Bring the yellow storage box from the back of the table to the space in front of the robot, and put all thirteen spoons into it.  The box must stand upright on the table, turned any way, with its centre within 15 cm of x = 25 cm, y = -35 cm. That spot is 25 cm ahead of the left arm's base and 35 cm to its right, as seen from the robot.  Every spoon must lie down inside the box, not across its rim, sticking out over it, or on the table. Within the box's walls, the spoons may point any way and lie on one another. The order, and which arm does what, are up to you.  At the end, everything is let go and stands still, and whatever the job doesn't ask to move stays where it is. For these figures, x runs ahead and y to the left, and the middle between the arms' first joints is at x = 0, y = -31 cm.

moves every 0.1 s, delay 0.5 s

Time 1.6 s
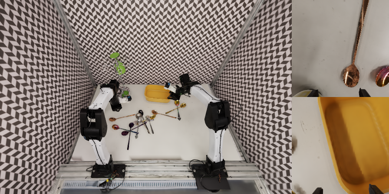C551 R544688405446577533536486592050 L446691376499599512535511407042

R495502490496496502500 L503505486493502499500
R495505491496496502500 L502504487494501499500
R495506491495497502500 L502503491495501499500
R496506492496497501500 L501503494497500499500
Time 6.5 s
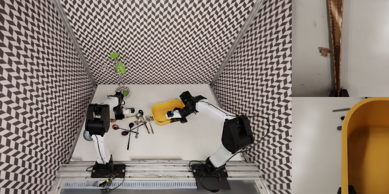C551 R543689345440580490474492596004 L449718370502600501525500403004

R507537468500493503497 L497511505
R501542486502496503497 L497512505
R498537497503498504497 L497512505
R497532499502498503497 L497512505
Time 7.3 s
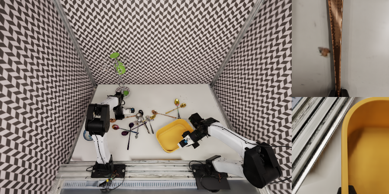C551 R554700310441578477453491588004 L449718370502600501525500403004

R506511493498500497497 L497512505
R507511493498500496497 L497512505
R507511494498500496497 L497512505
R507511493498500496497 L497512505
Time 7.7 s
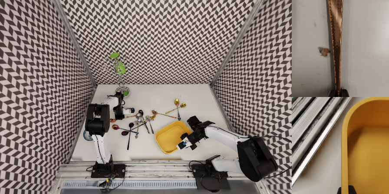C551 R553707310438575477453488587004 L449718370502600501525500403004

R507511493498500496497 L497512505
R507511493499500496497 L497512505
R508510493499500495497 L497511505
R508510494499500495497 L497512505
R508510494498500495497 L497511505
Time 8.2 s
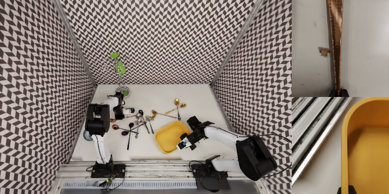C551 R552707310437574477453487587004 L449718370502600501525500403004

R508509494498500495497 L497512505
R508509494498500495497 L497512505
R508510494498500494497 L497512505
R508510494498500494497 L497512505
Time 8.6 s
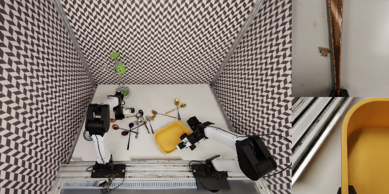C551 R552707310436573477453486587004 L449718370502600501525500403004

R508509493498500494521 L497496502500499501497
R509507493498500494521 L496480498499499501497
R509497489496500494532 L497473499
R506481489495500497517 L497467501
R505472491495500498509 L498451499501498501497
R501465495497501499500 L499436495500498501497
R507451499496503497495 L520429493504494501497
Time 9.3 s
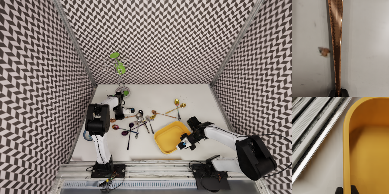C551 R553709309439575476452488587023 L449718369502600500525499403004

R514440498494505493495 L540430489506491501497
R536449515493515482500 L562451476504490500497
R557466527493523472500 L572469468502489500497
R571484532490532467500 L571482464500487501497
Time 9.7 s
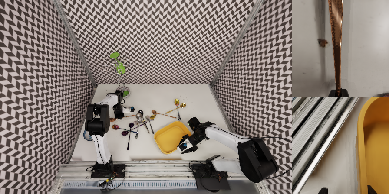C551 R555706308441577474452492587040 L449712369502600497525496403004

R574491532489536466500 L570487464501487501497
R572492532491539468500 L569487465501487501497
R571491533493540469500 L570487468502488501497
R570490537498541472500 L571487472502488500497
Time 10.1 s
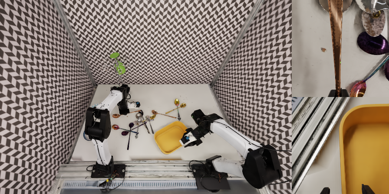C551 R560691314446582480459495591035 L464696366502600501527500404004

R569490540501542473500 L571491473501489501497
R567492543505540477500 L571496473501490501497
R565494547508538481500 L572498473501491500497
R562499543507533487500 L565502476502493500497
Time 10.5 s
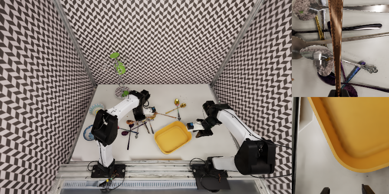C551 R582689327470595490495509599035 L490694352501600498530498405004

R557503539505529491500 L558506480502494500497
R544503530504522495500 L540506487501494500497
R531501523503516497500 L527504493501495500497
R517495514504509498500 L511499499502495500497
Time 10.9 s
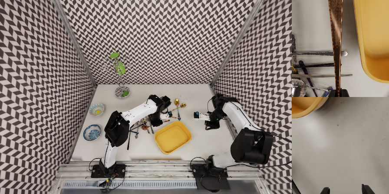C551 R603688339492600497536506593035 L516693342501600499532499405004

R509491510504506499500 L504494504502496499497
R505490506503504499500 L501493505502497499497
R504490506503503500500 L501493505502497499497
R504490505503503500500 L501493505502498499497
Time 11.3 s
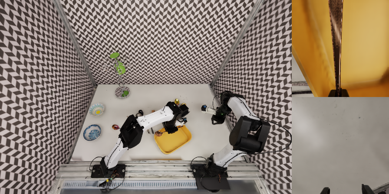C551 R619692349501600499560500580035 L536697334501600499532499405004

R503491505503503500500 L501493505502498499497
R502493503502503500500 L501495504
R499495501 L500497503
R499497499 L499499503
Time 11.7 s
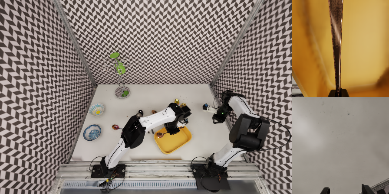C551 R621693351502600499563499578035 L537698333501600499534499406004

R499498499 L499499502
R499498499 L500499502
R499498500
R499498500
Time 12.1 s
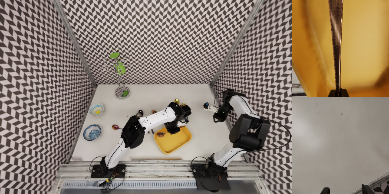C551 R622691352503600502564497576035 L538696334502600499536499407004

R499498501
hold
hold
hold
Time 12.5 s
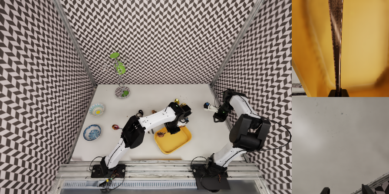C551 R622691352503600501565497576035 L538696334502600499536499407004

hold
L504510500502500498497
L508519501503499496497
L506534500502499497497
L506539500502499497497
L506535500502500496497
L506531500502500497497
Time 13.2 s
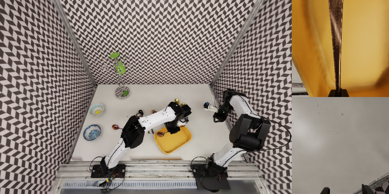C551 R622691352502600501565498576035 L538696334502600500536499407004

L505523500501500497497
L505517500
L503513498500501499517
L503511497500501499517
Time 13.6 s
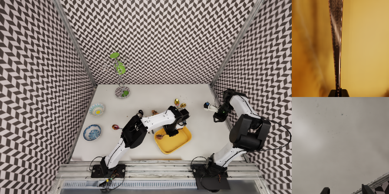C551 R622690352502600502565497576035 L537707333500600499537500407004

L499499495499501501514
L495489494498501503500
L493465494498499503506
L495442495499497502505
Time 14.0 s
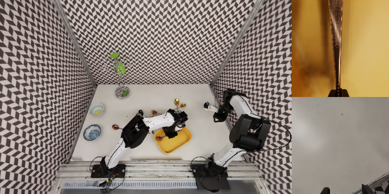C551 R622690352502600502565497576035 L537713334501600500537500407005

L490439502500475499500
L482445508500454498500
L471468514499439498500
L470481519499432496500
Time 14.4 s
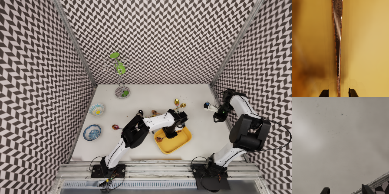C551 R622690352502600502565497576035 L537711333500600500537500407023

L470491520500432495500
L472497518500434494500
L473499521501440494500
L472500525502444493500
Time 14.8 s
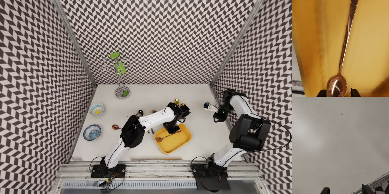C551 R622690352502600502565497576035 L535698336501600501559500419025

L466503528502454494500
L460506529502462495500
L467504523502474495500
L476501516502483495500
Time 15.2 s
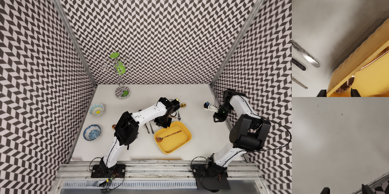C551 R622690352502600502565497576035 L523697342499600500596501472025

L492495508503492495500
L501492502503497495500
L506490498502499496500
L505490497502500496500
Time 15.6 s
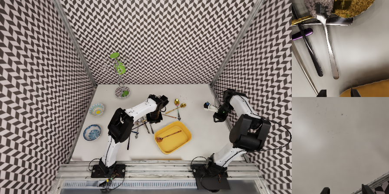C551 R622690352502600502565497576035 L509702350498600500598502520025

L504490496502500496500
L504490496502500496500
L504492497502500497500
L503495498
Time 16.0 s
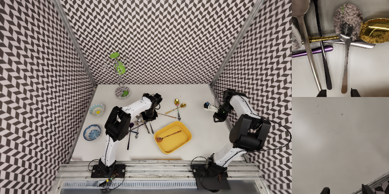C551 R622690352502600502565497576035 L503704354499600500595501531025

L502500498
L500503498
L499502499
hold
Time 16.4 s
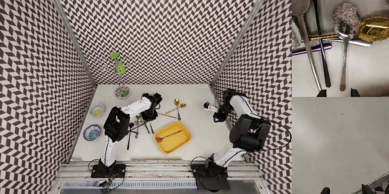C551 R622690352502600502565497576035 L504702354501600502595499532025

hold
hold
L502509505501502499500
L505518510502503498500
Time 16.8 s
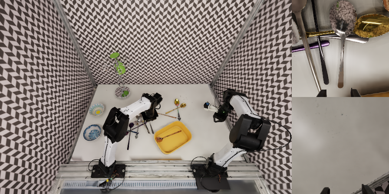C551 R622690352502600502565497576035 L504701353502600502595497532025

L505532512502503498500
L504544512501503499500
L502547508499503501500
L500545505498503502500
L499535504498502502500
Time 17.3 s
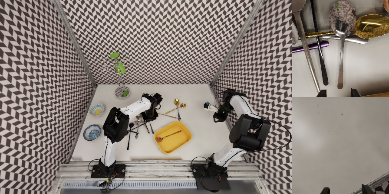C551 R622690352502600502565497576035 L505702354503600503595496531025

L499527504
L499524504
L498526502
L496527500497502502494
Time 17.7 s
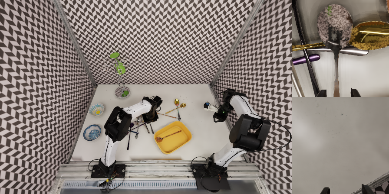C551 R622690352502600502565497576035 L506711355504600504595495530025

L495528499497502503494
L495525499497502503477
L495522499497501503480
L491505494495501504494
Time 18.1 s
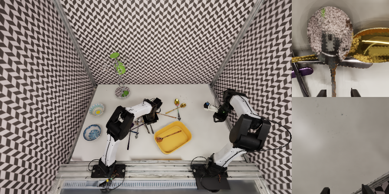C551 R622690352502600502565497576035 L507716356505600505595494530025

L487487489492501506500
L487468488492502506500
L489450490493502505500
L502435492498512502496
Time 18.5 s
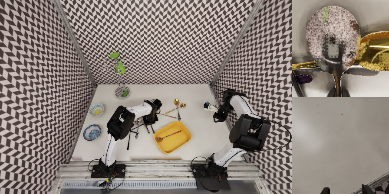C551 R622690352502600502565497576035 L506718356504600504595495529005

L513426490501522500496
L526443477501539501496
L536465462499553503496
L538487453498559507496
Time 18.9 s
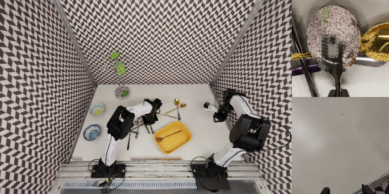C551 R622690352502600502565497576035 L505714354501600500596499529005

L538496455498560508496
L538501461498559507496
L538505464498558508496
L541509464499554507496
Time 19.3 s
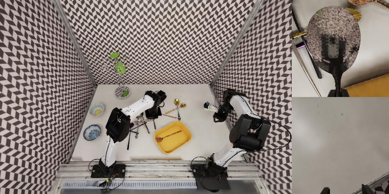C551 R622690352502600502565497576035 L513694353505600504600495508005

L546510465500551506496
L543518467501542505496
L539526470501535505496
L524529479500524506496
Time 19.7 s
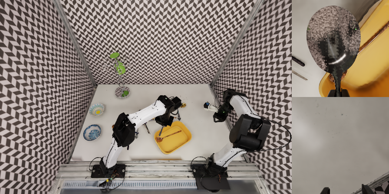C551 R622690352502600502565497576035 L529688339505600502587496451005

L517526488500516506496
L507519496501509505496
L501512502501505504496
L497510504501503504496
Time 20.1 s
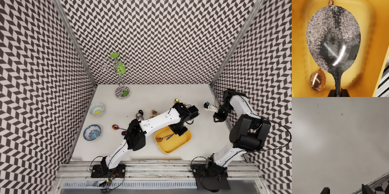C551 R622690352502600502565497576035 L547689327507600501554497416005

L497510504500503504496
L497509504500503504496
L498509504501503503496
L498510504500502503496
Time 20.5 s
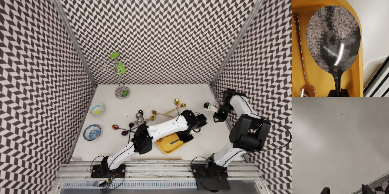C551 R622690352502600502565497576035 L554694320505600500540498408005

L498509503
L498507502
L499503502
L500498501
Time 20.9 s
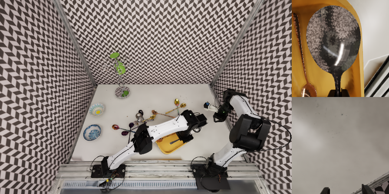C551 R622690352502600502565497576035 L554694321504600500538499408005

L500497501
L501497500
L501497500
L501497500
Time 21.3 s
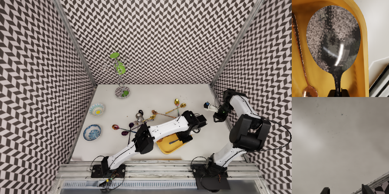C551 R622690352502600502565497576035 L553697321501600500537499407005

L500498500
hold
hold
L505507501501500498496
L510515504502500495496
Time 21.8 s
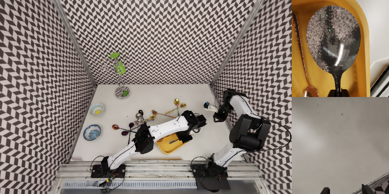C551 R622690352502600502565497576035 L553697321501600500537499407005

L508528503502500496496
L507531503502500496496
L508522503502500494496
L509513503503500493496
L508504503503500493496
L507499503502500494496
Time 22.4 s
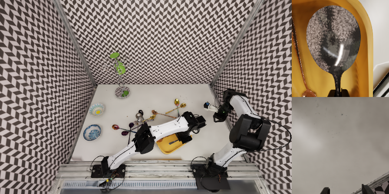C551 R622690352502600502565497576035 L553704321498600499537499407005

R492501505500495500493 L505498502502500496517
R485501510500490500493 L504498501501500497517
R467503522500478500500 L500487499501500498513
R451505531500468500500 L496477498
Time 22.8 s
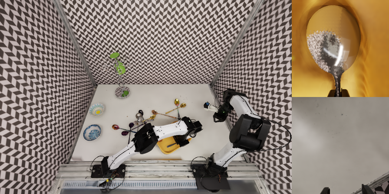C551 R622690352502600502565497576035 L552714321498600498537499407005

R439510538499460500500 L494452499501498497508
R435512539498457500500 L494428501502496493508
R435512539498456500500 L478426508503484490505
R436511538498456499500 L457437513503472488500
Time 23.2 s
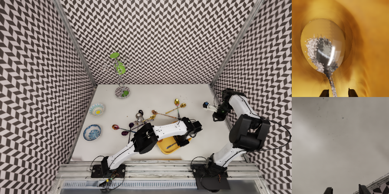C551 R620690354502600503561496579029 L553714321500600500537500407020

R436513535497457499500 L430465514500465493500
R435515533495459499500 L423488515498463496500
R439520531495465498500 L425502514498463497500
R443524529495470498500 L427506512498464497500
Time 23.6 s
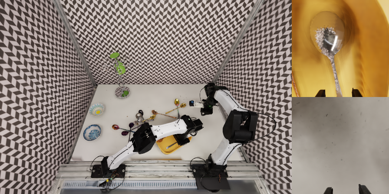C551 R599690367501600506525494597029 L552705322502600500538500408028

R459524519495478498500 L429504512499465495500
R472521512495485498500 L429501513500466494500
R489516501494491498500 L429502514501466495500
R497512496495495498500 L428505514500467496500
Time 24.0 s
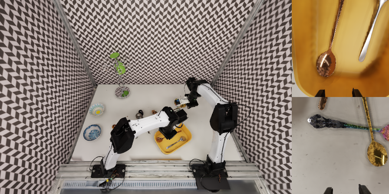C551 R576692384498600509482491598029 L526693326503600502565499424028

R501511492494497498500 L433511512500470497500
R501511492495497498500 L437515510501474497500
R501511492495498498500 L455514506501481497500
R501511493495498498500 L470511504501487497500
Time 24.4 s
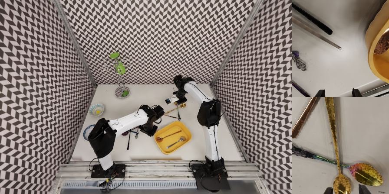C551 R561696393497600509462490592029 L498696329501600500589499454028

R501511494495498498500 L489506503502495497500
R500510495496499499500 L499503501502499497500
R500506497 L504501499502501497500
L503500499502501497500
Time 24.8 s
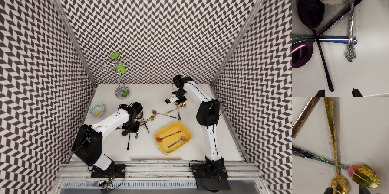C551 R560696394497600509460491591029 L473699332501600500599499487028

L503500499501501497500
L503500498
L502500499
hold
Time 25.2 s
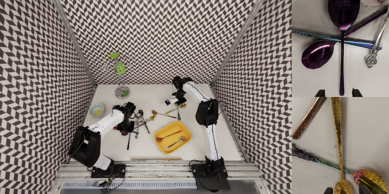C551 R561699392498600504459495591029 L467701333501600500600499495028

hold
R499498500
R499497501
R499497501
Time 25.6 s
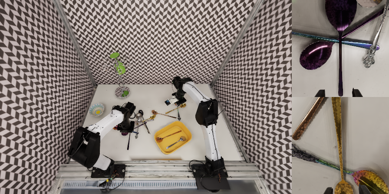C551 R561699392498600504458496591029 L467701333503600501600497495028

R499497501
R499497501 L502509500502500500500
R499497501 L504518500504500499500
R500497501 L504531496503500499500
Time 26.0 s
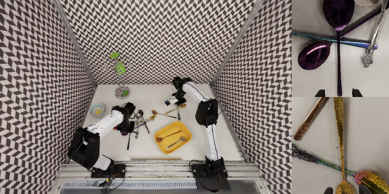C551 R561700392498600503458496591029 L467701333504600501600496494028

R500497501 L505538496503500499500
R500497501 L505535498
R500497501 L504530501502499500500
R500497501 L504522505
R500497501 L505517506
R500497501 L503514503500499500491
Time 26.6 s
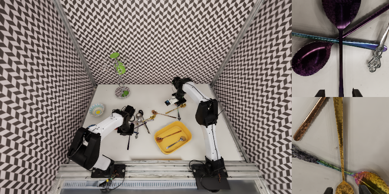C551 R561700392498600504458496591029 L467708331504600501600496494028

R500498501 L502513500499499500491
R500498501 L501511498498499501475
L501510497498499501480
L496500491495499502494
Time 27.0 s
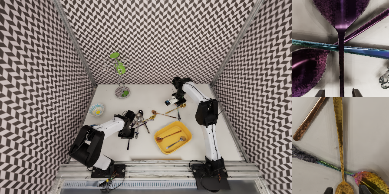C551 R561700392498600504458496591029 L467717329505600502600496493028

L491491486493499503500
L489471483492499503500
L488453479490499504500
L508437495497504502496
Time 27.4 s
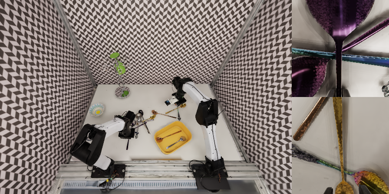C551 R561699392498600504458496591029 L467718330504600503600496493005

L527431506502510500496
L549450504501519501496
L561470498499524503496
L566491493496527506496
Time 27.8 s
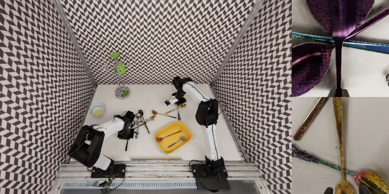C551 R561699392498600504458496591029 L465715327503600500600497494005

L567498494496529507496
L568496498498530506496
L569493501500531506496
L570497502501530505496
